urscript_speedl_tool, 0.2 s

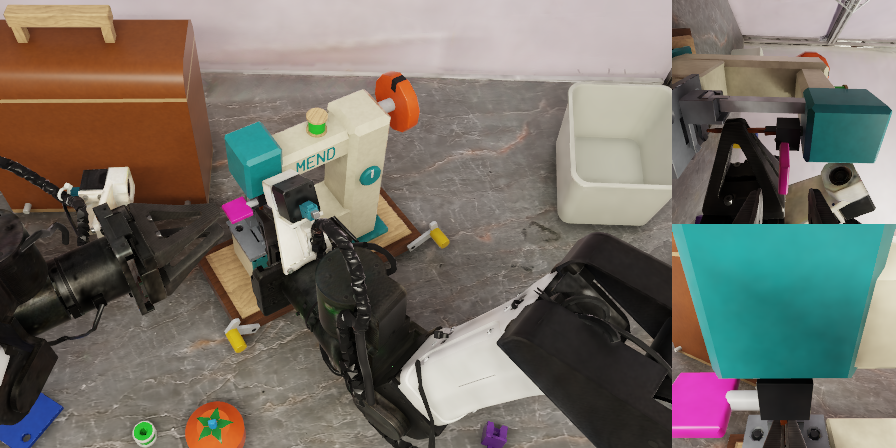R -53 548 406, -53 8 84, 84 1 54, 2. L -106 510 369, 85 0 53, -2 -100 2, 24. Camera 681, 3 81 59, 100 -4 0

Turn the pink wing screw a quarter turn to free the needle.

speedl(in_tool([-0.004, 0.004, 0.002, 0.00, -0.03, -0.01]), a=5) # right
rq_move(255) # right
speedl(in_tool([0.000, 0.000, 0.000, 0.00, 0.00, 0.00]), a=5) # left
rq_move(184) # left
